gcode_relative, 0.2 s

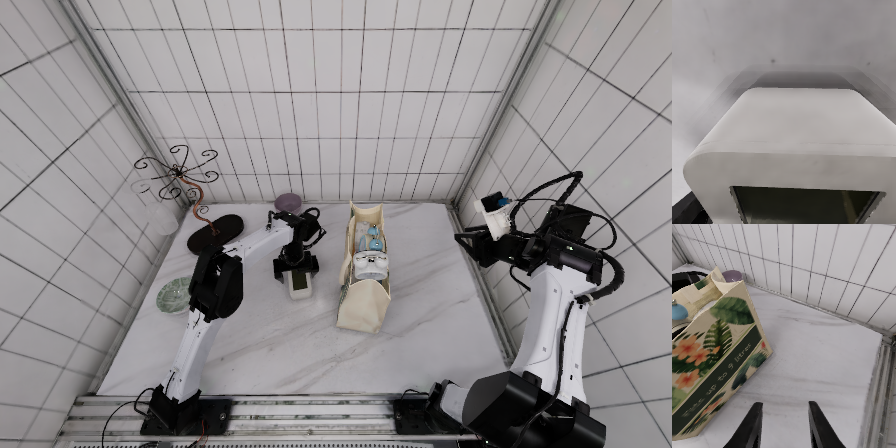R 328 -367 313, 74 44 -51, 49 -87 -2, 32. L 375 68 23, -12 2 -99, 20 -98 -4, 91. Camera -54 -59 800, 65 0 -76, 0 -100 0

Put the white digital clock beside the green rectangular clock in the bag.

T1 G91 G1 X0.0 Y0.0 Z0.0 A0.0 B0.0 C0.0 S32.7
T2 G91 G1 X0.4 Y0.1 Z-1.6 A-0.2 B-0.3 C0.0 S91.5
